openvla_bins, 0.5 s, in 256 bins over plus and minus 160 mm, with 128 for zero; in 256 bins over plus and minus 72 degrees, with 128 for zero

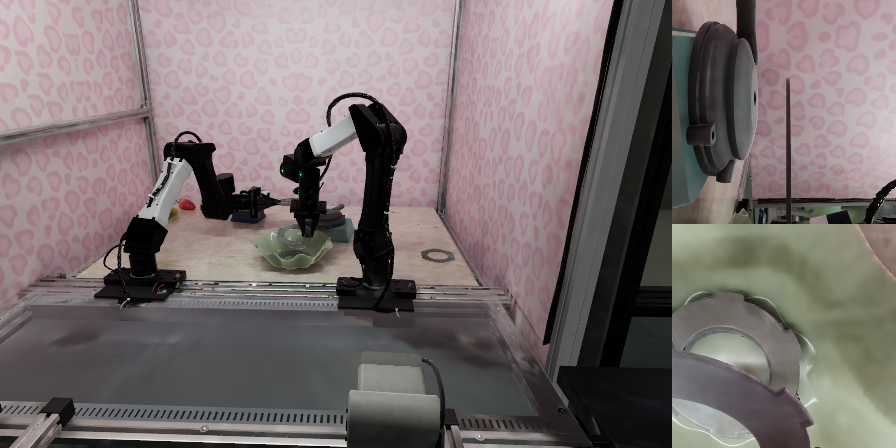R -82 24 1275, -6 89 46, 100 5 3, 19. L -202 -74 1497, 100 0 -5, -2 -95 -31, 2. Camera 536, 0 -94 -33

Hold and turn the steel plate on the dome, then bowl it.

128 131 128 128 128 128 20 128 128 128 128 128 128 0
